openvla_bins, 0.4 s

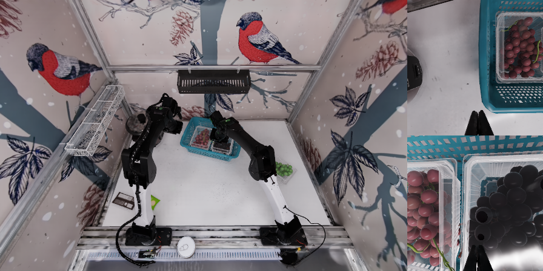R 81 27 1010, -11 31 94, 95 31 1, 0. L -150 -23 919, 14 29 95, 96 19 -20, 0. Camera 880, 0 -64 -77

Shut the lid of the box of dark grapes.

135 111 97 131 128 128 0 128 128 128 128 128 128 0
